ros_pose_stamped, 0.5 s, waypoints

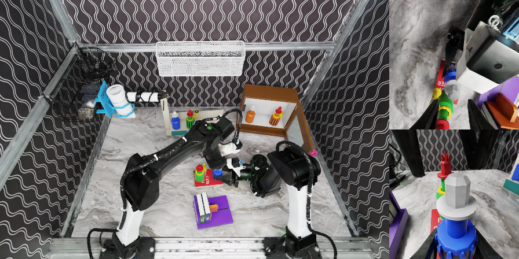R 291 -46 58, 11 99 -11, 99 -11 0, 44. L 287 -33 149, 8 -22 -97, -93 -36 1, 40. Camera -122 51 888, 62 1 -78, 0 -100 -1
right_pose: {position: {x: 0.2906, y: -0.0458, z: 0.0583}, orientation: {x: -0.555, y: -0.495, z: -0.499, w: 0.445}}
right_gripper: {position: 0.0437}
left_pose: {position: {x: 0.2871, y: -0.0328, z: 0.1486}, orientation: {x: 0.820, y: -0.560, z: 0.095, w: 0.072}}
left_gripper: {position: 0.0397}

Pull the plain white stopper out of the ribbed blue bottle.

right_pose: {position: {x: 0.2894, y: -0.0457, z: 0.0534}, orientation: {x: -0.561, y: -0.493, z: -0.493, w: 0.447}}
right_gripper: {position: 0.0325}
left_pose: {position: {x: 0.2891, y: -0.0433, z: 0.1431}, orientation: {x: 0.792, y: -0.590, z: 0.128, w: 0.095}}
left_gripper: {position: 0.0390}
